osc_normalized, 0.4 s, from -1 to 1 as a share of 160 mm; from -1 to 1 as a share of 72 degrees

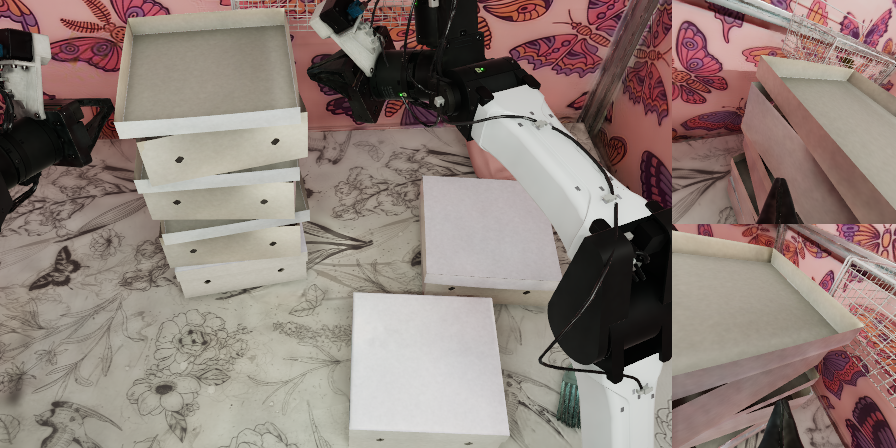R 503 19 332, 41 86 -31, 90 -34 26, 0. L 436 276 329, 85 -47 -22, -39 -86 34, 0. Camera -117 1 803, 62 -1 -78, 0 -100 1

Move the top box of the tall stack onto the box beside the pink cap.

[-0.001, -0.008, 0.004, 0.001, -0.002, 0.001, 1.00, -0.006, 0.006, -0.001, 0.002, 0.002, 0.003, 0.99]
